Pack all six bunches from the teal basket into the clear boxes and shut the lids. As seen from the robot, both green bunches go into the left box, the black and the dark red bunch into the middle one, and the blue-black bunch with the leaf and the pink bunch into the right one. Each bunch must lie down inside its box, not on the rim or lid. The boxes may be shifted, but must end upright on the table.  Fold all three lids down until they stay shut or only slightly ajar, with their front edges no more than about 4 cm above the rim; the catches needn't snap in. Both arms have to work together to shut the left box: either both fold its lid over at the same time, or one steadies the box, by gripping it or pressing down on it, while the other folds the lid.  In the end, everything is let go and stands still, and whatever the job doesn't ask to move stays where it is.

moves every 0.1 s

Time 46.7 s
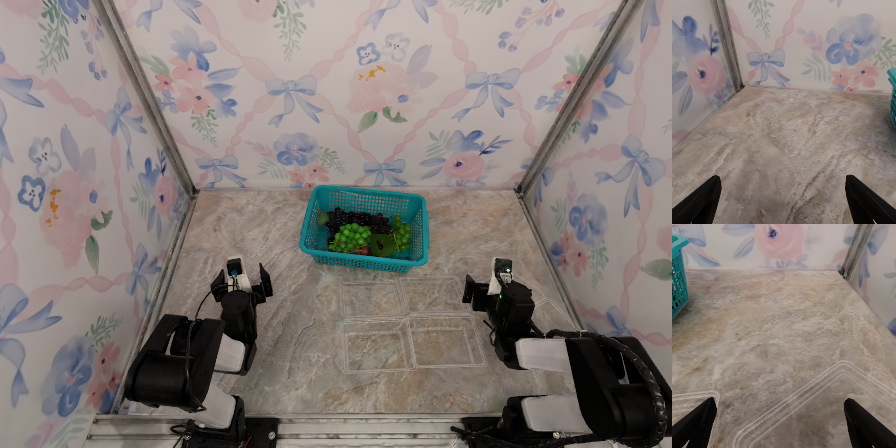C551 R605706369514539591599493487093 L442697372478516596598503522093

R495494500493497500500 L509484496497503501500
R491487500487494499500 L518468491494506502500
R485476501479490499495 L542465505487515504500
R480475499471487499495 L561480521478522507500
R476487491461485498495 L573514532464526512500
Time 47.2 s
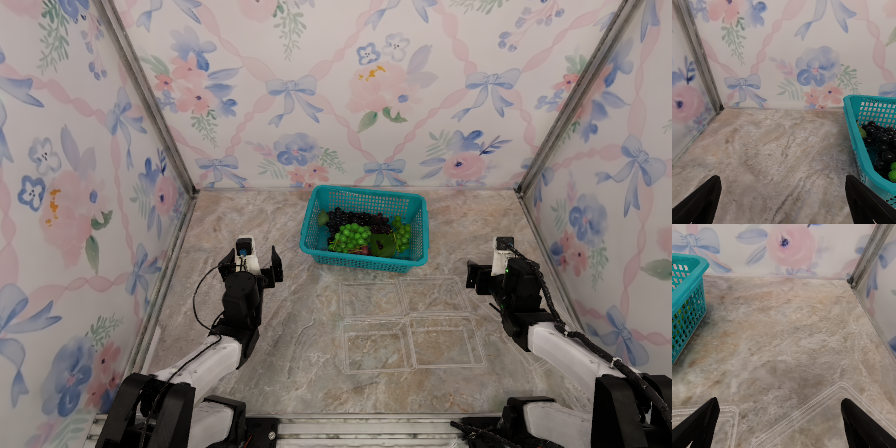C551 R602694373509546588599493493089 L453679374490514599599503510093

R474499482455484497500 L578532531459529515500
R474504476452483497500 L578533527459531515500
R476504473452483497500 L578524526463532514500
R476500472453483497494 L578519524464532513500
R476494471455482498494 L578517522465533512500
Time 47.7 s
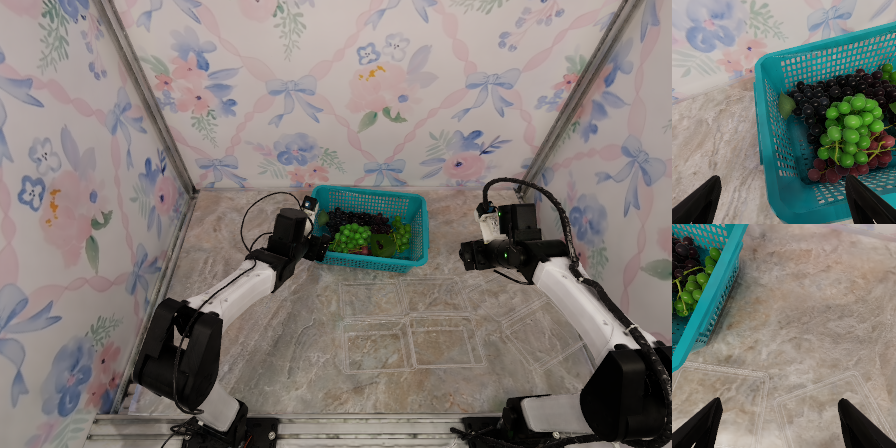C551 R592683375496583556598493518083 L489684395521558578592515464093

R479494470460484498495 L575517518465533512500
R483496469464486498500 L572518514465532512500
R490503468473490499500 L557518504469528511500
R495506472481494499500 L543518494472523510500
R498507476488496500500 L520519481478516508500
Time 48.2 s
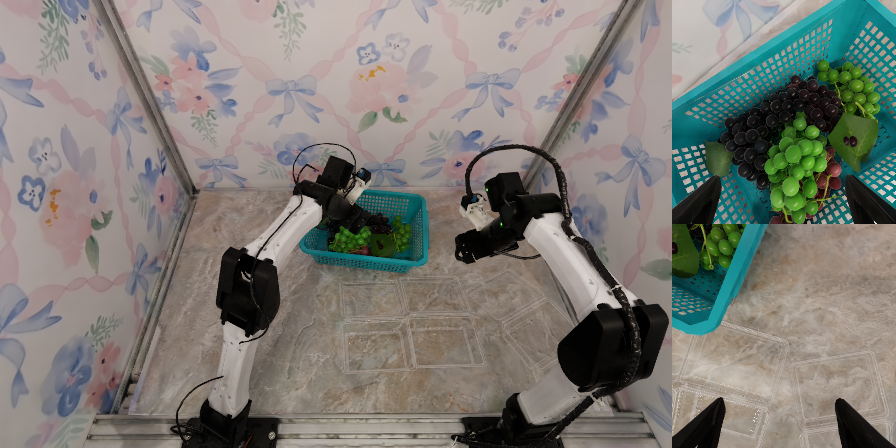C551 R588680371493596528595498530080 L516685409535580549574509433093

R498504485493497500500 L505516478484509506500
R497502491495497500500 L497514476488505504500
R497501493496498500500 L499508485493504502500
R497501495497498500500 L501503491496503500500
R498500499 L502502494497503500500
